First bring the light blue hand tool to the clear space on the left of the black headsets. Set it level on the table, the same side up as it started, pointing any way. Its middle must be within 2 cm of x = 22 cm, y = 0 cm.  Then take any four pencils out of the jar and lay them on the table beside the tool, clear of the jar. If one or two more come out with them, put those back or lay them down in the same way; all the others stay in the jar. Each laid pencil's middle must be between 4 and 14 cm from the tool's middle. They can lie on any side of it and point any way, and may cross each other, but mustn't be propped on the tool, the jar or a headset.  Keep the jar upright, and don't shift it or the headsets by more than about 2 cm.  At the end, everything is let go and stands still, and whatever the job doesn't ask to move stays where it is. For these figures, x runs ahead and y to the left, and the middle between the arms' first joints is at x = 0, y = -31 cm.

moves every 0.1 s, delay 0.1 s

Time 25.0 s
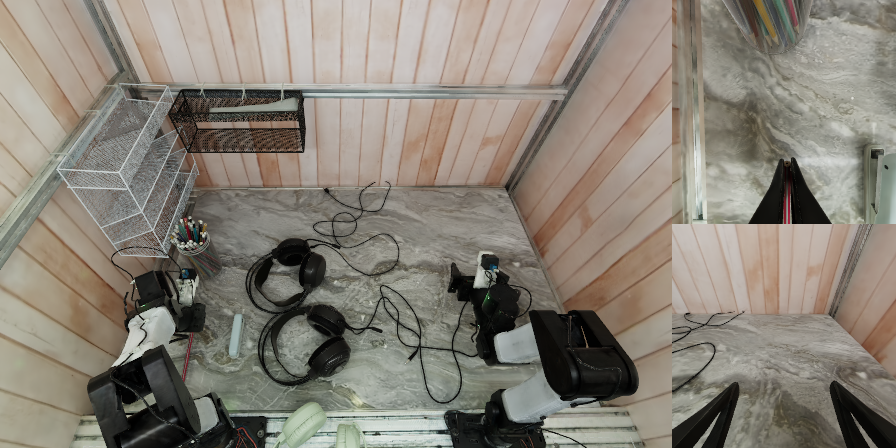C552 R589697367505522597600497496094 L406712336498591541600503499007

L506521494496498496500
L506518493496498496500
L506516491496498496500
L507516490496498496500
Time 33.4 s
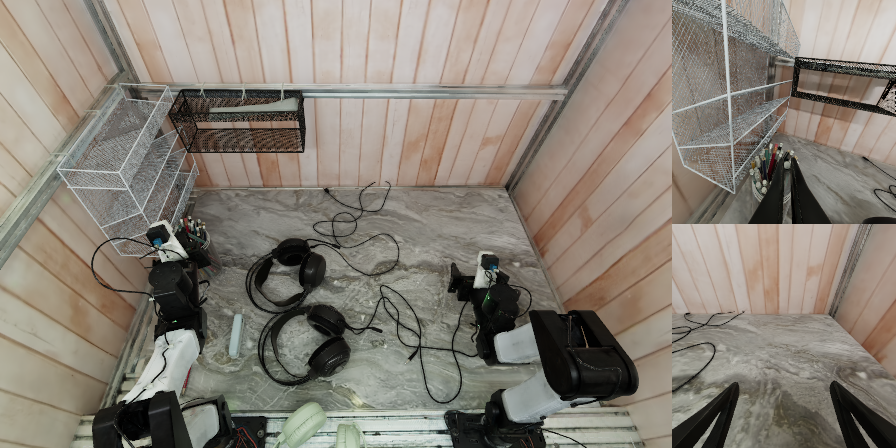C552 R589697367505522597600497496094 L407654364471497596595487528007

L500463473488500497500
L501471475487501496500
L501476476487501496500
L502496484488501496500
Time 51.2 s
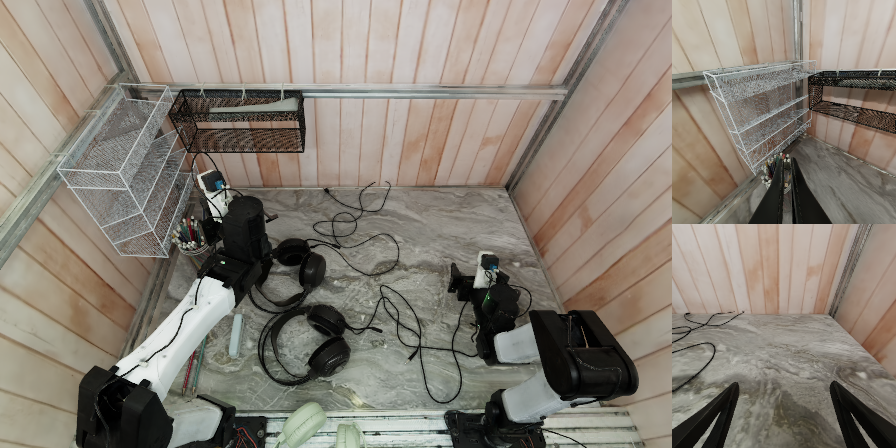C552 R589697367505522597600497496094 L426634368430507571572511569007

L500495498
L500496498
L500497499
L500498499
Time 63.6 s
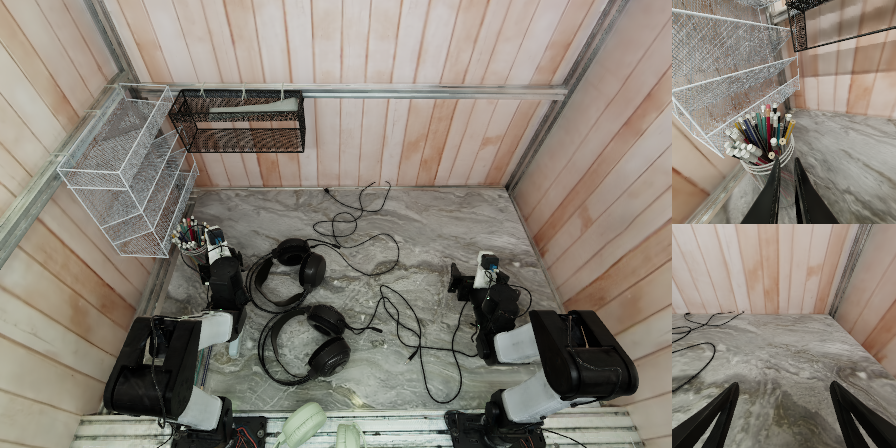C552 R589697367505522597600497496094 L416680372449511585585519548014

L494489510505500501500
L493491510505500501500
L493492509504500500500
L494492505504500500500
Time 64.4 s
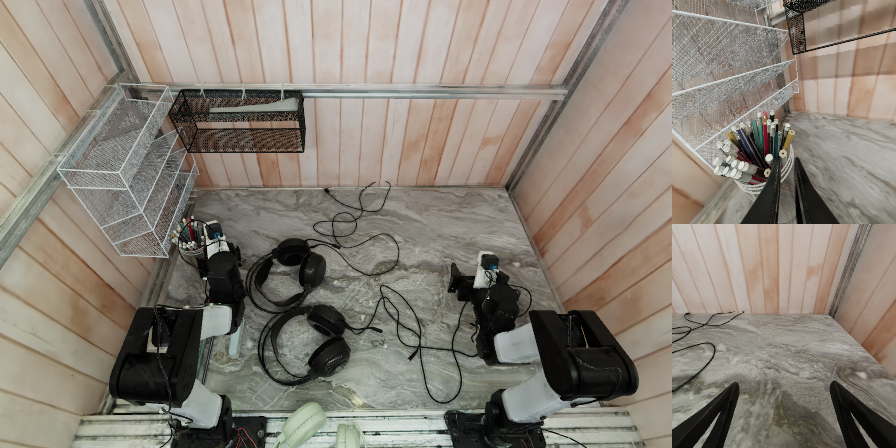C552 R589697367505522597600497496094 L415680376450510586586519548014

L496492501504499500500
L497493501503499500500
L498495501
L499497500
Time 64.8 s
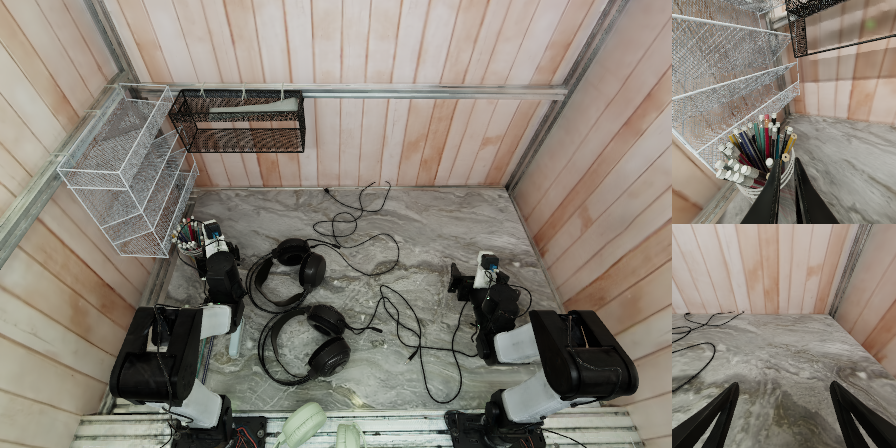C552 R589697367505522597600497496094 L414679376450508586586518548014

hold
hold
hold
hold
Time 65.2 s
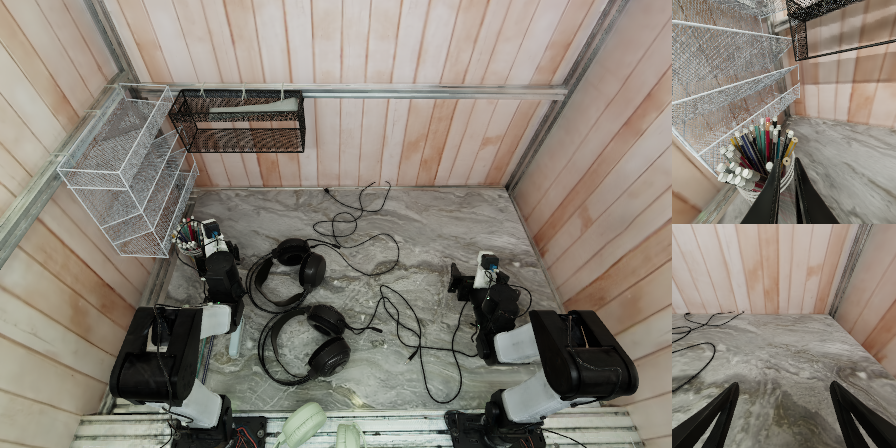C552 R589697367505522597600497496094 L414678376450507586586517549014

L498501502
L497501504
L497501504
L499501503
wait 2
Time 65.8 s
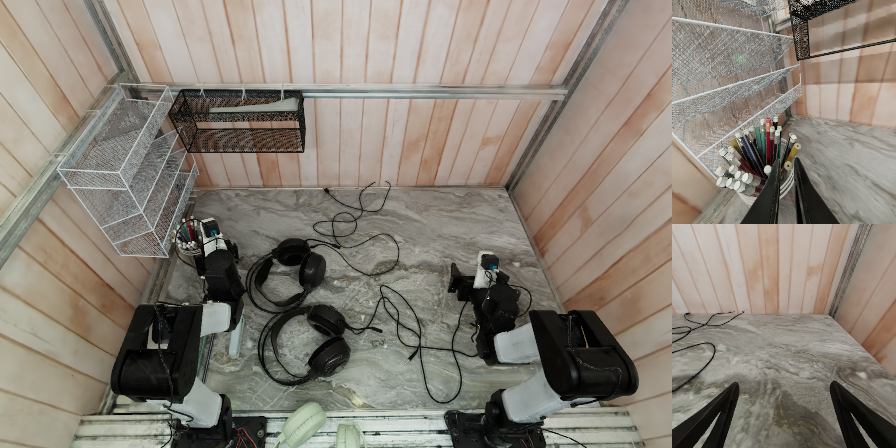C552 R589697367505522597600497496094 L413678377449507586585517549014

hold
hold
L501500501500501500492
L501501501500501500492
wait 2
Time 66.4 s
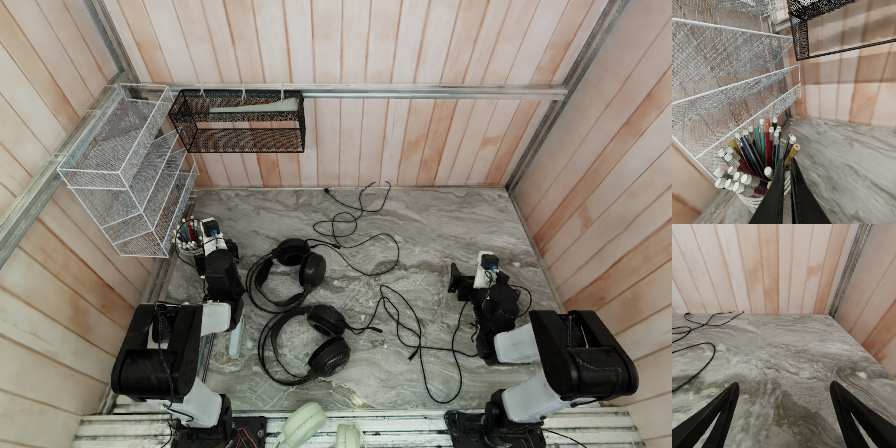C552 R589697367505522597600497496094 L413678377449507586585517549007

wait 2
L503490498
L507480495
L513461491
L517444486
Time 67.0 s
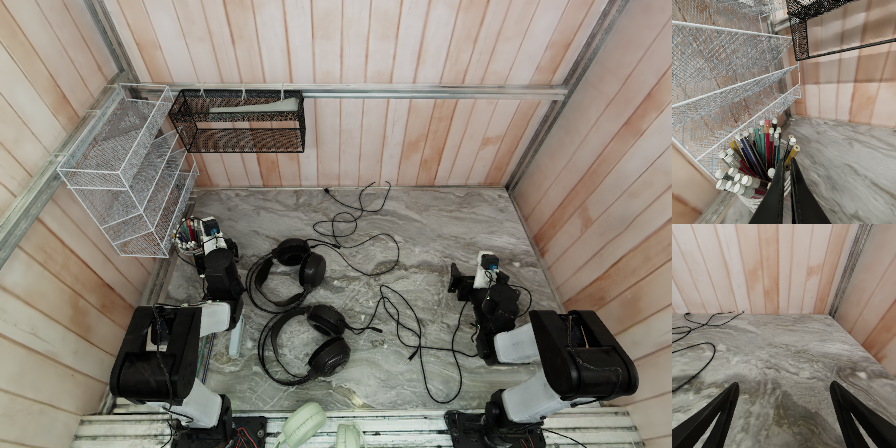C552 R589697367505522597600497496094 L414676377450508586586518548007

L520434483
L519436480497498500500
L518443479494497500500
L518448479492496501500
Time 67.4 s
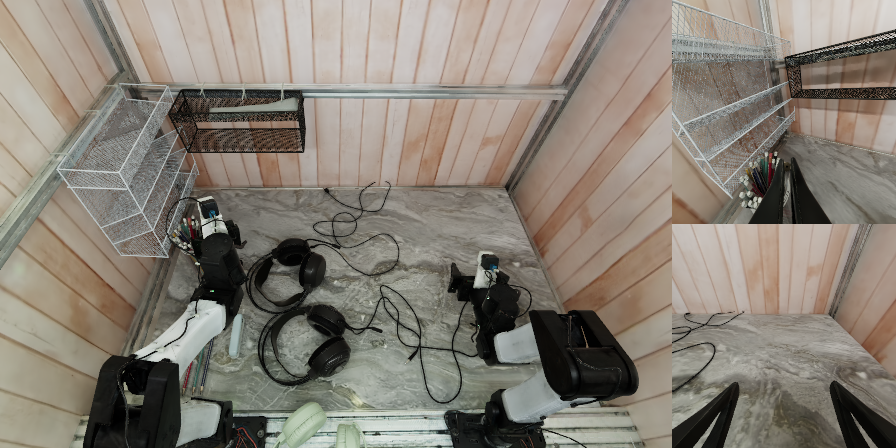C552 R589697367505522597600497496094 L421651374452501588587514547007

L516456479491496501500
L513462480491496501500
L504482483491495501500
L499498486492496501500
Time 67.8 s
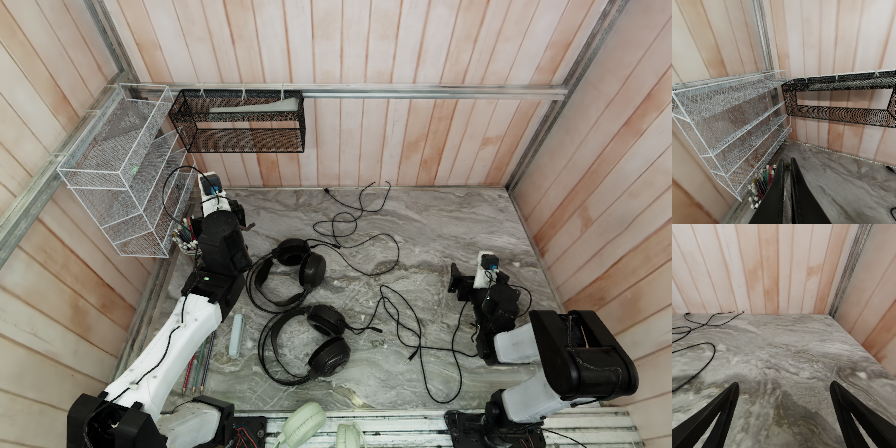C552 R589697367505522597600497496094 L428632371453501588587514547007

L495509489493496500500
L496508491495497500500
L497503492498497499500
L497500492
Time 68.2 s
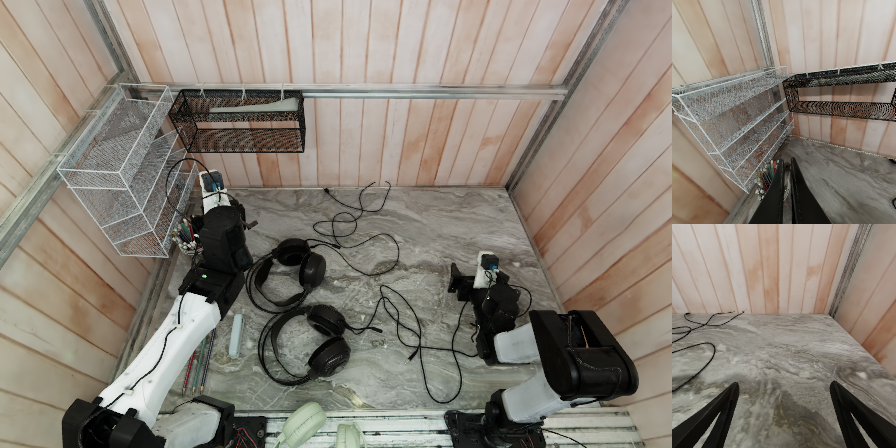C552 R589697367505522597600497496094 L428633370451506587586519547007

L498499493
L498498494
L499499497
hold
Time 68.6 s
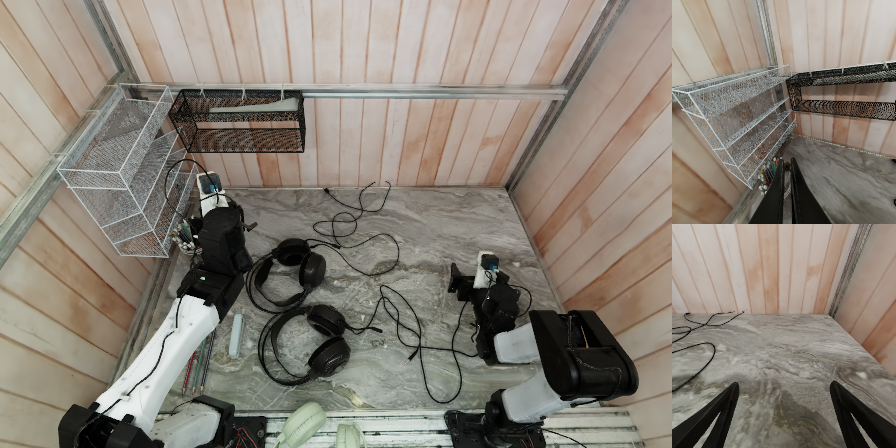C552 R589697367505522597600497496094 L428632368449506586585518549007

L501502501
L501502501
L501502501
L501502501
L501502501
L501502501
L500502501
L500502501
L500502501
L500502501
L500502501
L500502501
L500502501
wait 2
L499501493494502498500
L498500485489504496500
L497497475484506493500
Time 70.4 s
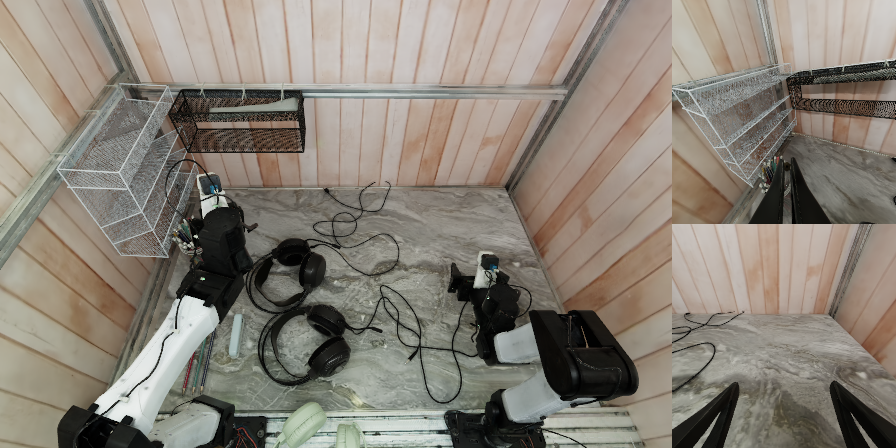C552 R589697367505522597600497496094 L428633367449507586585518549007

L496487466483507490500
L495498461480508488500
L496518459476509488500
L498541462474509490500
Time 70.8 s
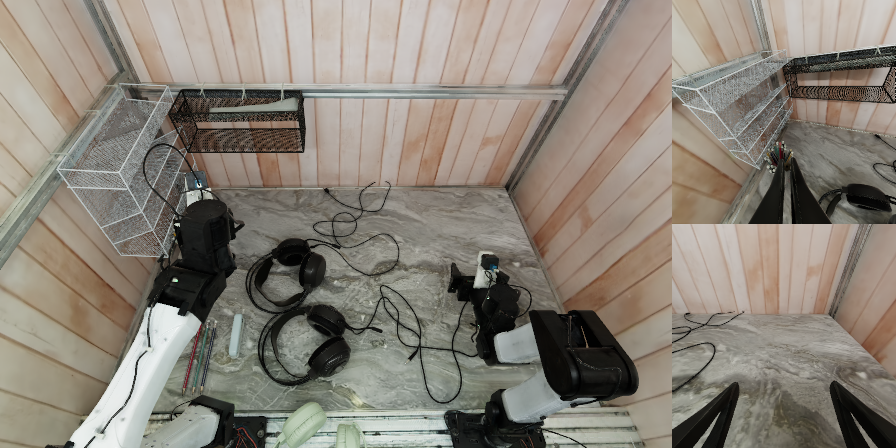C552 R589697367505522597600497496094 L427630361456523587590518540007

L500550465475509490500
L502543470480507491500
L501543470481507491500
L502543470481507491500
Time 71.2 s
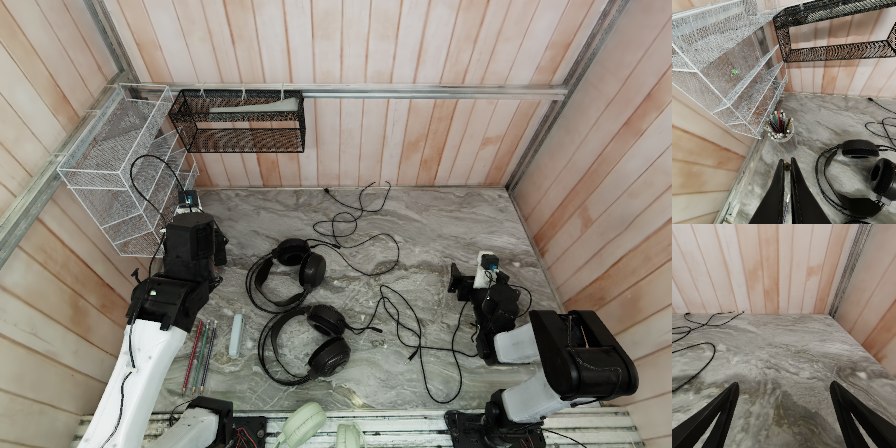C552 R589697367505522597600497496094 L425642350466548581594518529007

L501540472483507492500
L502540472483507492500
L502540471483508492500
L503536473484508493500
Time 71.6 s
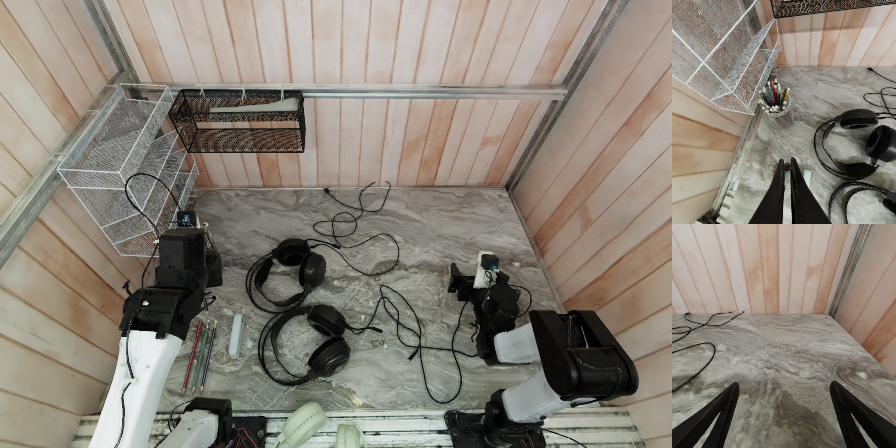C552 R589697367505522597600497496094 L424654343474564572596515522007

L503537472484509493500
L504538472483509492500
L503536473484509493500
L504537473484510493500
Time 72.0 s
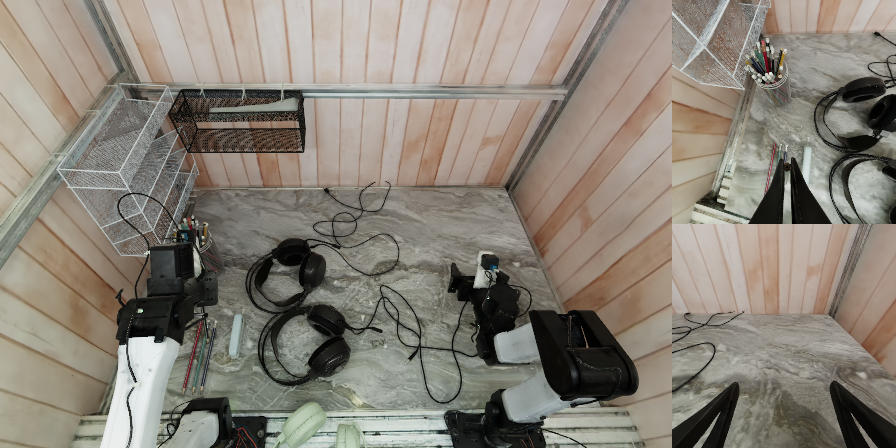C552 R589697367505522597600497496094 L422666335482577562598511516007

L505537472484510492500
L505535473485510493500
L506536475485510493500
L506539478485510493500
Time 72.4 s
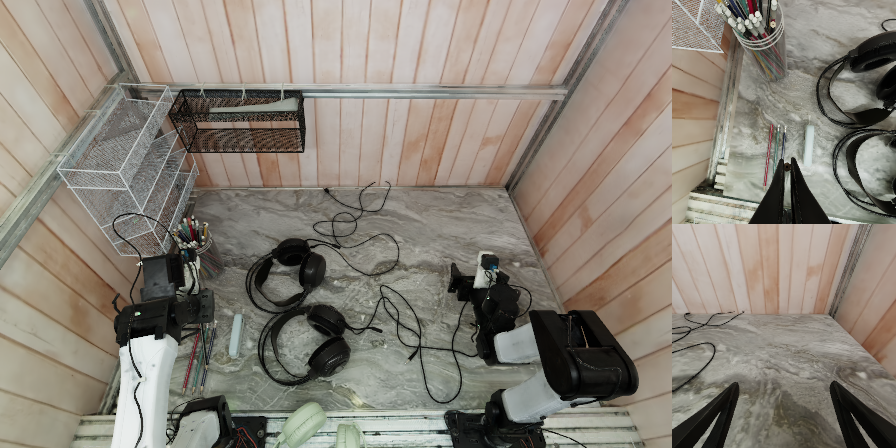C552 R589697367505522597600497496094 L421677328490586549599506509007

L505535481487508494500
L505537492491507495500
L505538502495506497500
L504536509498504498500
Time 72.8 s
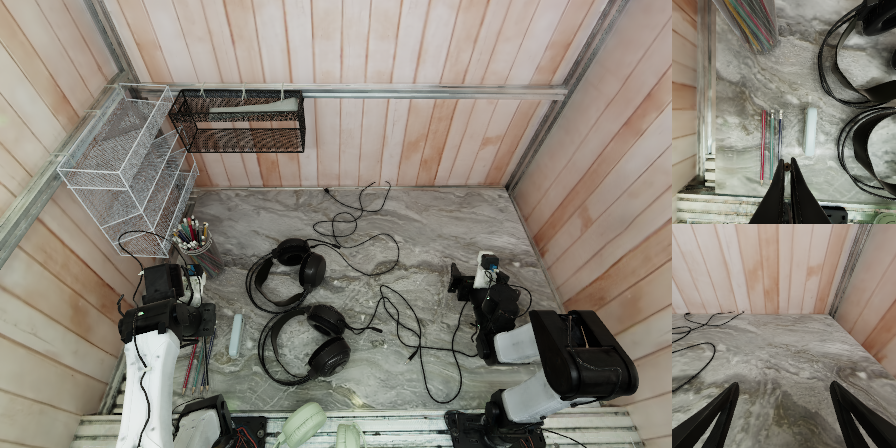C552 R589697367505522597600497496094 L421689324497592538600502503007

L502537515
L502537518
L502535519
L501531519503500500507
